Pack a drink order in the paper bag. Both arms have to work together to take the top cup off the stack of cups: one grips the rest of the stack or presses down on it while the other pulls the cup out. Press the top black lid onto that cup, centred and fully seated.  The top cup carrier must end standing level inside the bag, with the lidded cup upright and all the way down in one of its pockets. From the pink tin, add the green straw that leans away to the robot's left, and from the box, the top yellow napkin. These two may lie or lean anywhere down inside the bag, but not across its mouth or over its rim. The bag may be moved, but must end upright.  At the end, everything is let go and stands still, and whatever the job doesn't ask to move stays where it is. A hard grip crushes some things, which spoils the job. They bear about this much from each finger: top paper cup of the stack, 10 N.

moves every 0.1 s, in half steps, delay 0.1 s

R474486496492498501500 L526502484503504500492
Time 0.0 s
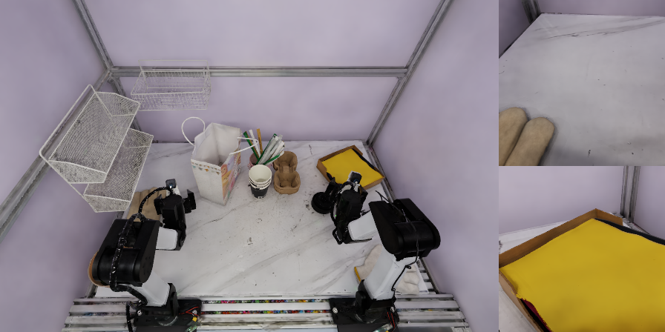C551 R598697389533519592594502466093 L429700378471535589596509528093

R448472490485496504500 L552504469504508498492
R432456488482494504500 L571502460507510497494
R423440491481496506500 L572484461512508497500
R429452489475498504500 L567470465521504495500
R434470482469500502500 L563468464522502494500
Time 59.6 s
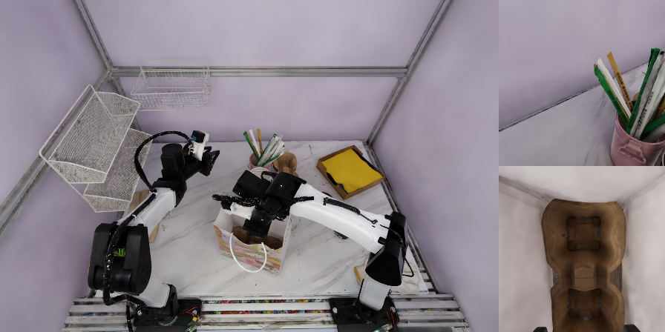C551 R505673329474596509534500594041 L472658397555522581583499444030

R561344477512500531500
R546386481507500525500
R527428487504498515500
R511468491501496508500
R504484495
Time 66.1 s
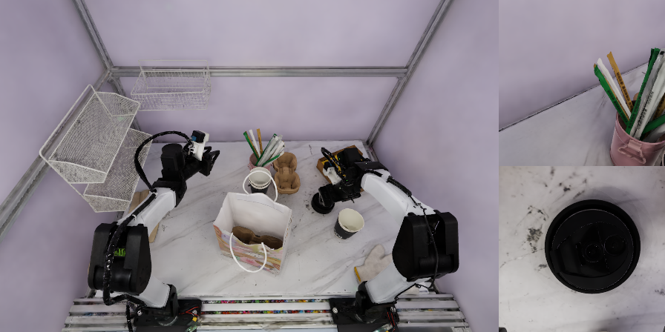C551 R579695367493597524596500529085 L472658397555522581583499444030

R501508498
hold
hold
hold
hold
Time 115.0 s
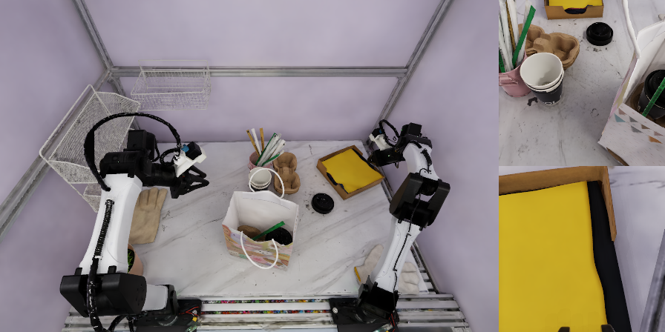C551 R633697418482584551595501532016 L471640352578554531537498407022

L481466509511490481500
L485468507510490483500
L481468506510488483500
L484468506511490485500
L486468502509492487500
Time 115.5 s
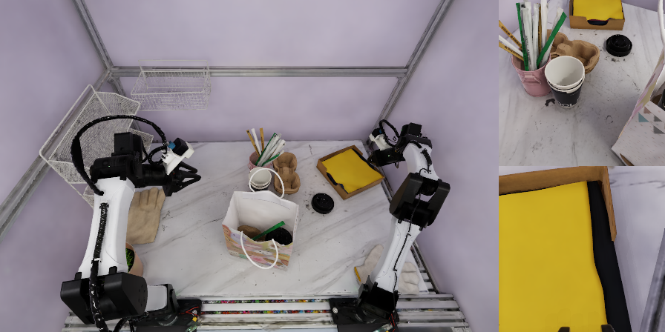C551 R633697418482584551595501532016 L465639355578548539546497411022

L488470503509494487500
L488472503509494487500
L488474503508494489500
L493472500508494489500
L498472496509498491500
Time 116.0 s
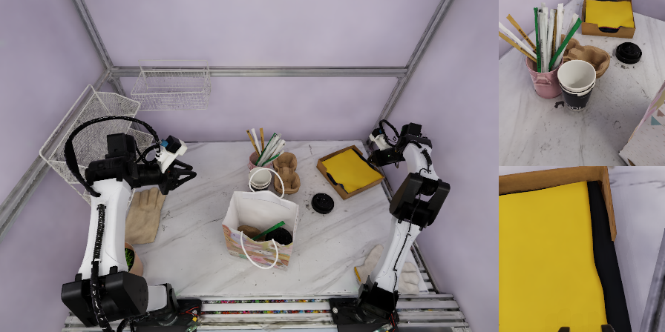C551 R633697418482584551595501532016 L462638357578545544551497414022

L500474493509500491500
L501474491507500493500
L500476493507500493500
L503476492509500494500
L503478492508500496500
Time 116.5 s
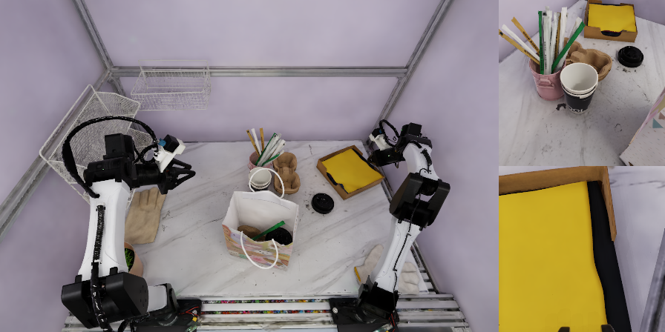C551 R633697418482584551595501532016 L461638358578544545552496415022

L504486495505502496500
L500494500
hold
L498502503
L499504504
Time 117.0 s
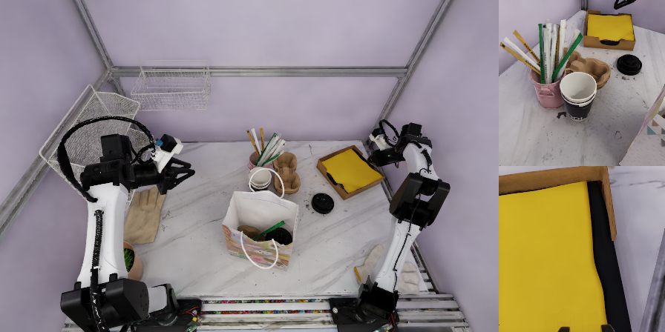C551 R633697418482584551595501532016 L462634356579540546551498414022

L499504504
L499504502
L499502502
hold
hold
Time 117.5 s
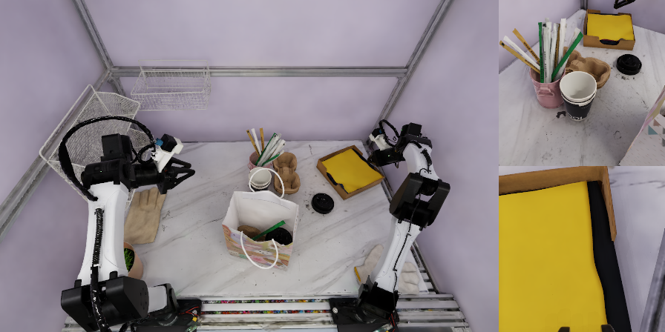C551 R633697418482584551595501532016 L462635357579540546551497414022

R498508516503496500500
R498518530503490500500
R497526545504486501500
R497542552500484503500
R490556527494488505500
R489556505488492506500
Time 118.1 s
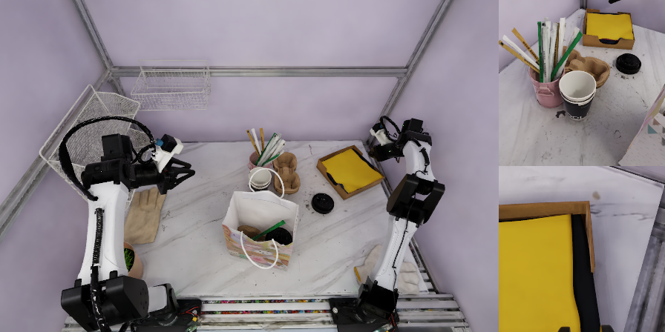C551 R635696426481581556593496536016 L462635357579540546551497414022

R484554488487494508500
R487552493491496506500
R488562496494496505500
R490566497494498505500
R493546503
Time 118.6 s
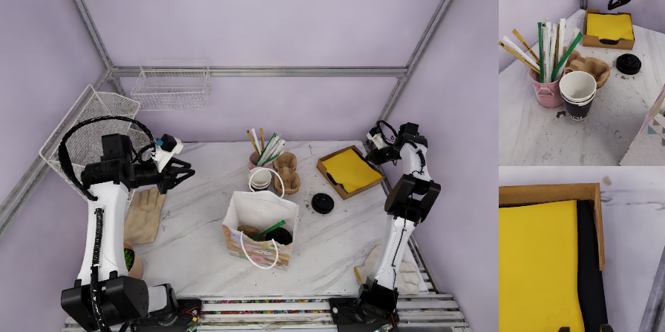C551 R634704424478583551592500539016 L462635357579540546551498414022

R496524512
R496520512
R495526506
R495530504
R495526506
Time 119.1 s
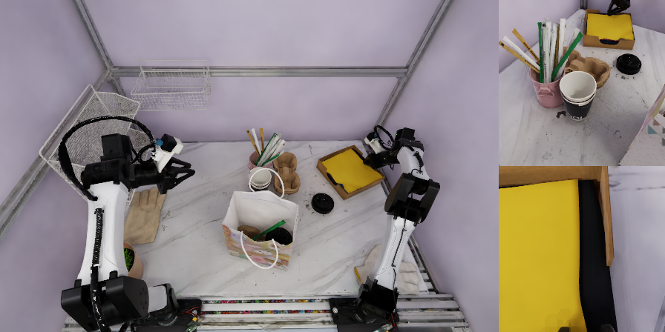C551 R634708424477583551592501539016 L462635357579540546551498414022

R496526505
R498526503
R499524502
R500524500
R500526500
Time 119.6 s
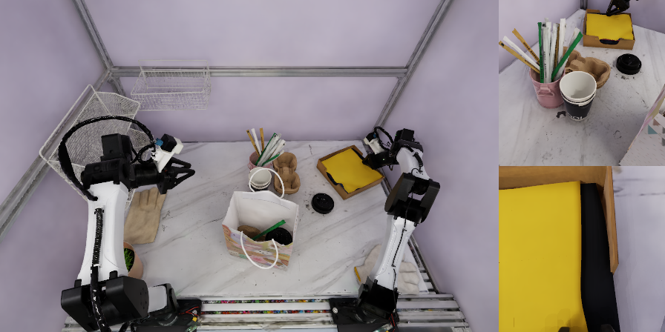C551 R633709425476581553592501540016 L462635357579540546551498414022

R500526500
R500526500
R500524500
R501524498
R500524497
R500524497
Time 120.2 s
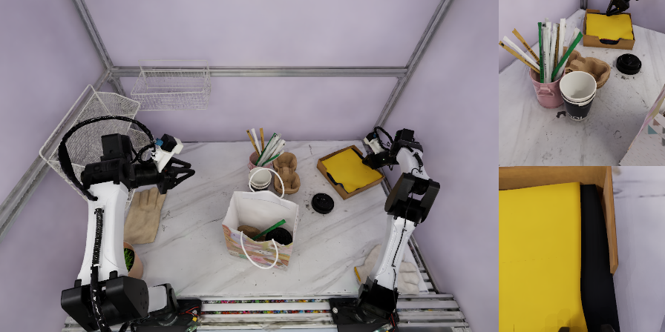C551 R633709425476581553592501540016 L462635357579540546551498414022

R500522497
R501522496494500498500
R499522494494500498500
R501522496494502498500
R499520494493500500500
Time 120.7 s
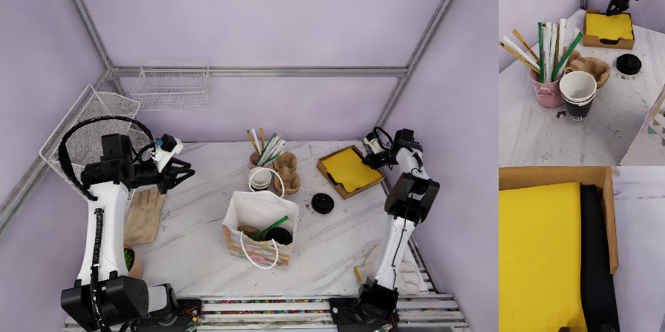C551 R633709426477581554592500540016 L462635357579540546551498414022

R499520494494500501500
R499520494
R499520494
R499520494493500500500
R501520496494500498500
R501520496493502500495
R499520494494500501495
R499520494494500501492
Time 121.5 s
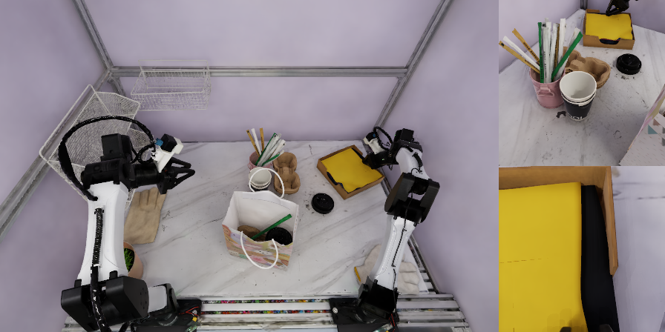C551 R633709426477581554592500540013 L462635357579540546551498414022

R497520493494500501494
R496520492494500501495
R496520492493500503495
R496518492493500503495
R496518492493500503504
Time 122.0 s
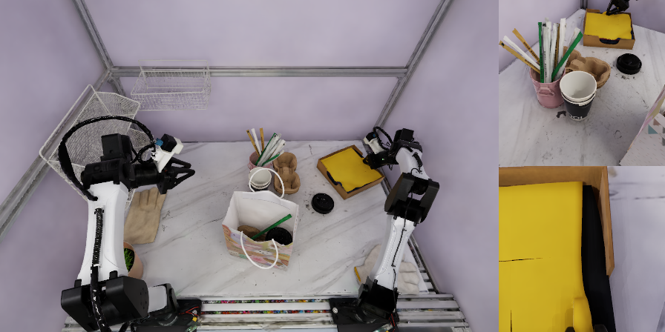C551 R634709426478581554592499539009 L462635357579540546551498414022

R496518492493500503500
R496518492493500503500
R496518492493500503500
R496518492493500503500
R496518492493500503500
R496518492493500503500
R496518492493500503500
R496518492493500503500
R496518492493500503500
R496518492
R496518492493500503500
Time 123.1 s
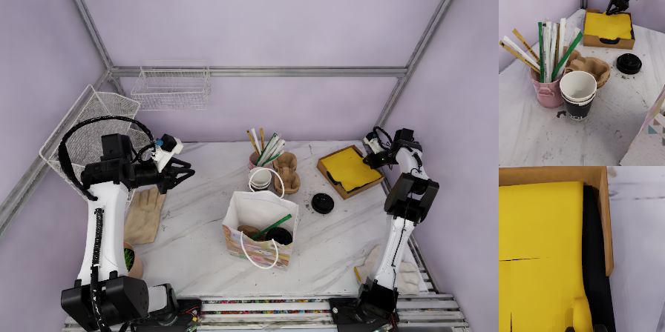C551 R634709426478581554592499539009 L462635357579540546551498414022

R496518492
R496492495500500500500
R498468496504500498500
R497432498511500495500
R498396499517500493500
R498350499524500490500
R498354499523500492500
R497312500533498489500
R495322504533498492500
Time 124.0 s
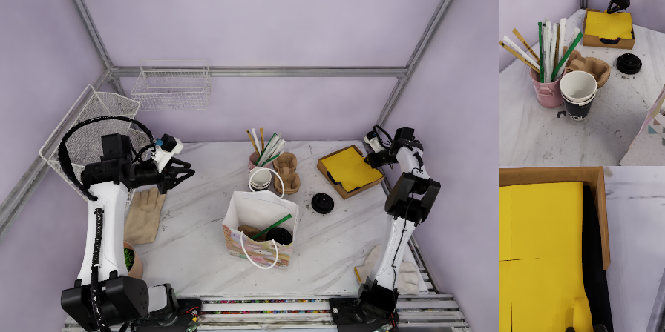C551 R634707425481582554592496539009 L462635357579540546551498414022

R494338505532496493500
R490314500536496491500
R490338497532496493500
R490348497531496495500
R487316493537496492500
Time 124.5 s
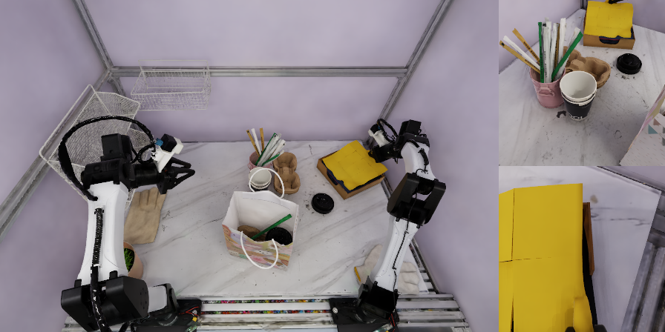C551 R635695425484579559592490538009 L462635357579540546551498414022

R488334496534496495500
R490346497531496495500
R474322484535492496500
R474334484532492496500
R476338485532492496500
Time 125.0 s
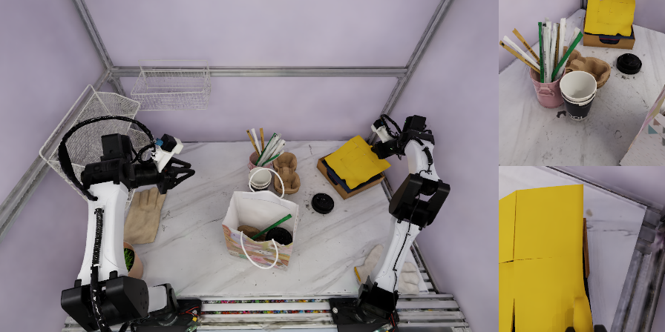C551 R634687425486577562592487537009 L462635357579540546551498414022

R479354492531492498500
R466338478533490499500
R466350478530490499500
R467352481530490499500
R471362486530490499500
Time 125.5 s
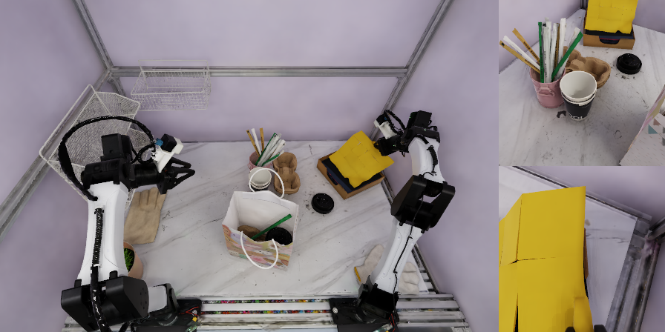C551 R633678423487575565592484537009 L462635357579540546551498414022

R442354464529486504500
R447362464526486504500
R452362471528486503500
R467362488532488501500
R445354463529486504500
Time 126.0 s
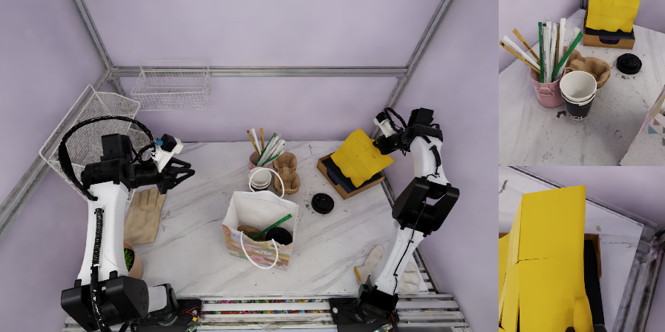C551 R629673420484574566591485539009 L462635357579540546551498414022

R447360464528486505500
R450362467528486505500
R432344454530482507500
R443366456527486507500
R417352433525480510500
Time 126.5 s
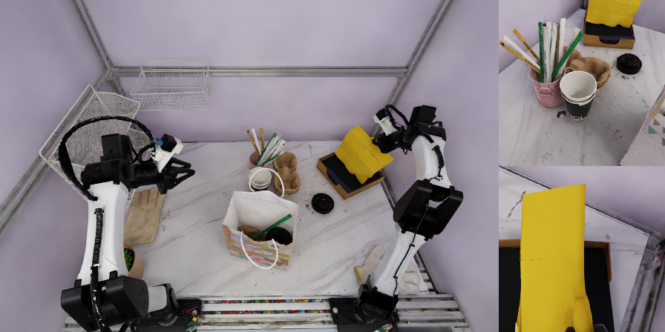C551 R624667416481572567590485542009 L462635357579540546551498414022

R431360445526484509500
R446374459527486507500
R432368444525484510500
R412362424524480515500
R417366430523480512500
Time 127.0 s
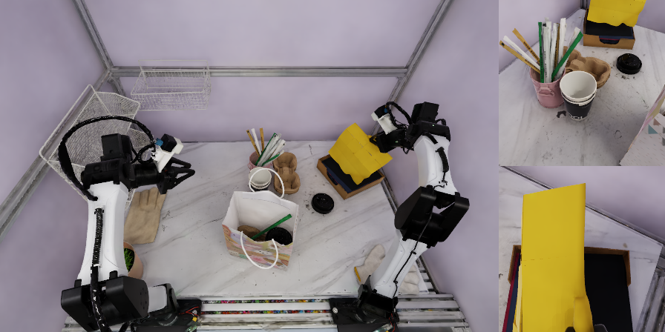C551 R616659410475570567588487546009 L462635357579540546551498414022

R434372445525484510500
R430366437526484511500
R412362420523480516500
R418368426522482514500
R434378438523486512500
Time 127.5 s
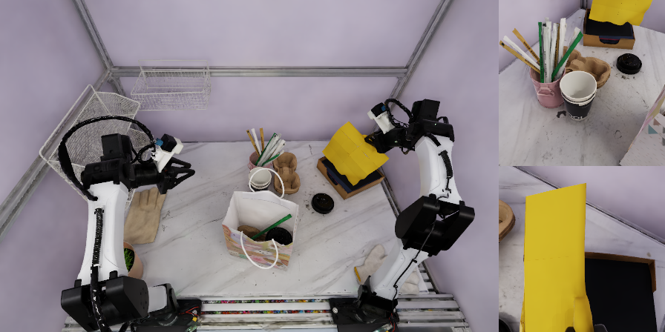C551 R605650402468568566585490552009 L462635357579540546551498414022

R428374429524484515500
R413368412522482518500
R418376419520482517500
R436384432522484514500
R432378424521484515500
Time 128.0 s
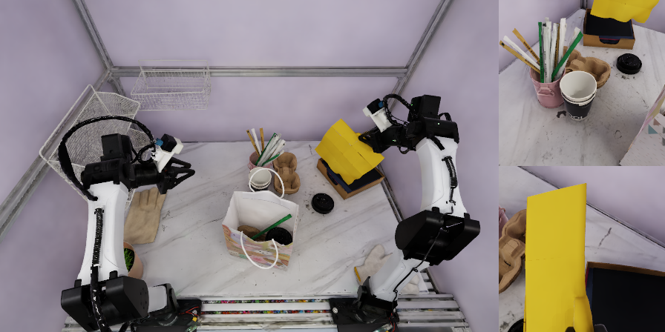C551 R595641394460565564582493557009 L462635357579540546551498414022

R412366410522482518500
R418370416523482516500
R437378427525486513500
R435372416526486516500
R415366402523482519500
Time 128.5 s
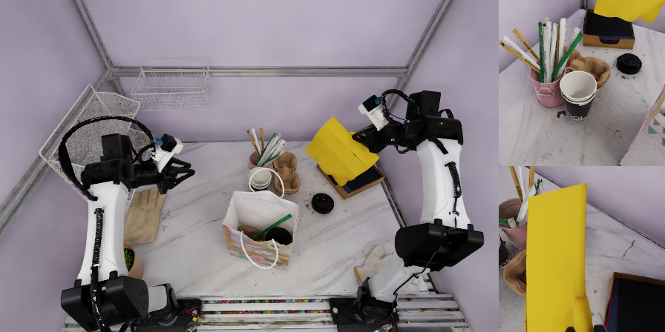C551 R585633387454563562578496562008 L462635357579540546551498414022

R422376409522482518500
R441384421524486515500
R438380411523486516500
R417374396520482520500
R424380403522482518500
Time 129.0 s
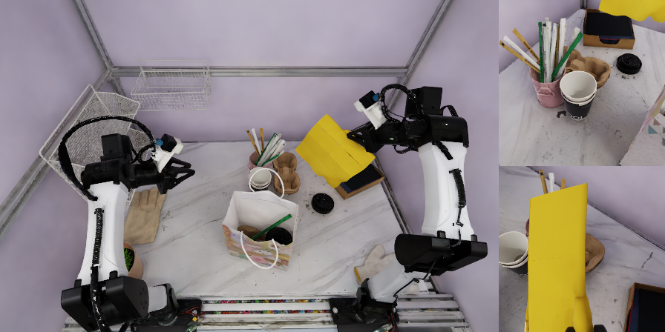C551 R575625380448560560575499566008 L462635357579540546551498414022

R448396418521486515500
R446392407520486517500
R424380393518482520500
R432388402519484518500
R438398401517484517500
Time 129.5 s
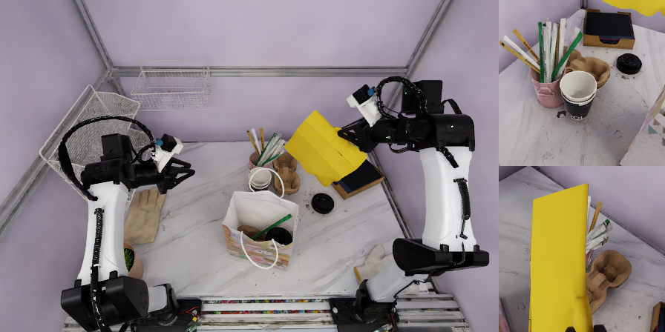C551 R563613371440555558569499572008 L462635357579540546551498414022

R450418405510486517500
R444412396513484517500
R453418407514484515500
R462432406512482514500
R466440399509480511500
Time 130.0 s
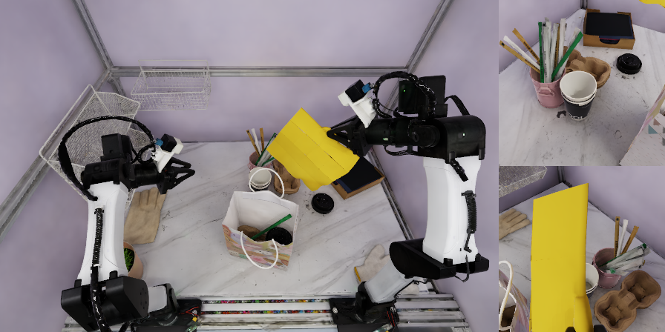C551 R552605360432551553562501578008 L462635357579540546551498414022

R457442385509476511500
R467440395511480513500
R471448393511478513500
R474448385512476511500
R467446368513470512500
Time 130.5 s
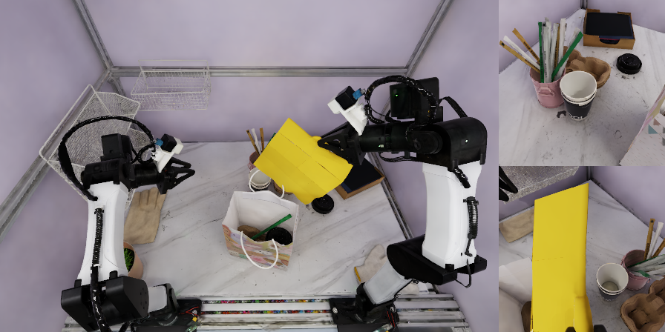C551 R543604350427553543552504585008 L462635357579540546551498414022

R481446383515476513500
R470446402515480513500
R457450420515482513500
R443452432514482515500
R467450454514490515500
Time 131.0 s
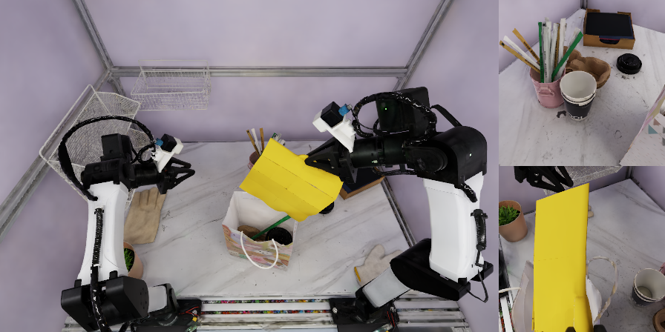C551 R533604336421554529537504593008 L462635357579540546551498414022

R477446471514496518500
R480440480516498519500
R476440478518496520500
R481438479518496520500
R488436479518496520500
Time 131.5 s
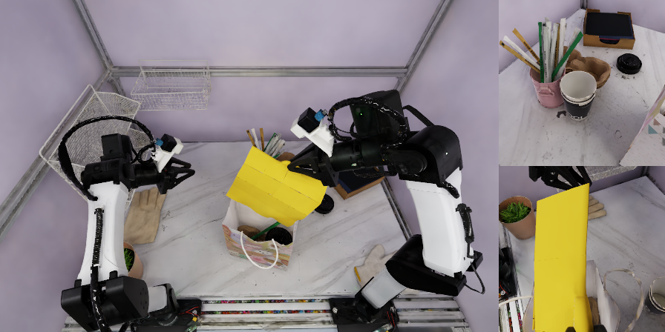C551 R525605335421556526534505594008 L462635357579540546551498414022

R492434477516496522500
R495434476516496522500
R495436472516496522500
R494432474516496522500
R499432474515496523500
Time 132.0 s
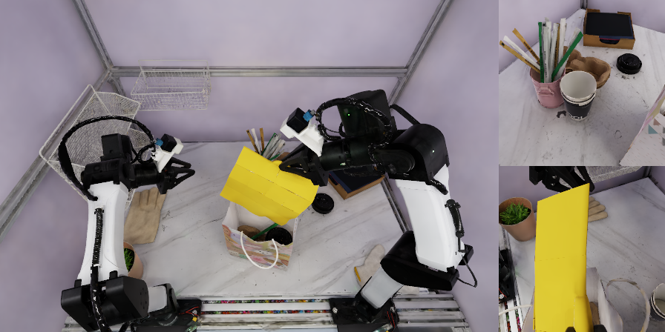C551 R520606335422557525533504594008 L462635357579540546551498414022

R504434478515496523500
R511438474514496522500
R513434472515496521500
R517432470515496523500
R518430468515496523500
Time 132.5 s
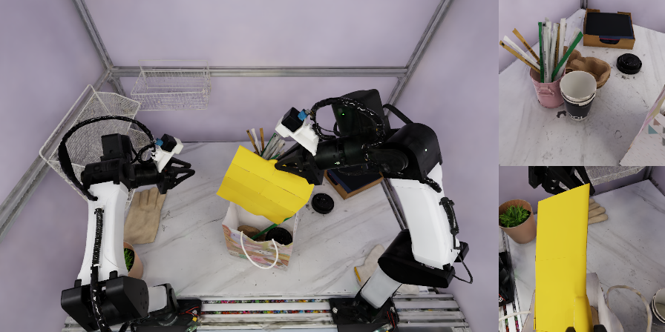C551 R518606336421556526533503594008 L462635357579540546551498414022

R515444469512496518500
R511452474511496515500
R507468483507496510500
R503486492504498505500
hold
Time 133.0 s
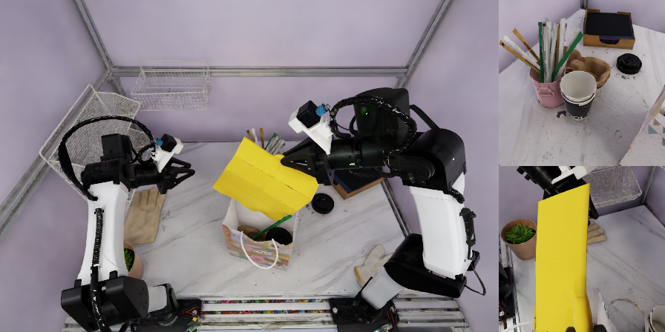C551 R520598332416547528532500595008 L462635357579540546551498414022

R498504503
R499508504
R499508504
R499508504
hold
